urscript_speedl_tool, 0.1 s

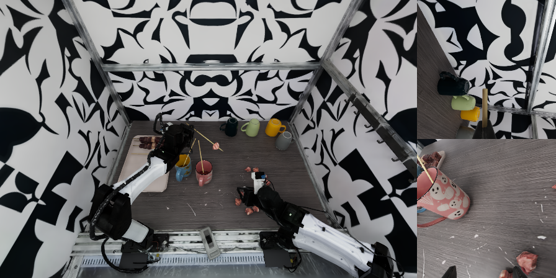R 172 786 325, -47 55 68, 87 44 25, 52. L -73 629 570, 31 25 92, 18 -96 21, 3. Camera 909, 1 78 62, 100 -1 0

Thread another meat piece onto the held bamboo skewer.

speedl(in_tool([-0.063, 0.063, 0.029, -0.24, -0.50, -0.39]), a=5) # right
rq_move(114) # right
speedl(in_tool([0.019, -0.001, 0.002, -0.01, -0.07, 0.02]), a=5) # left
rq_move(255) # left
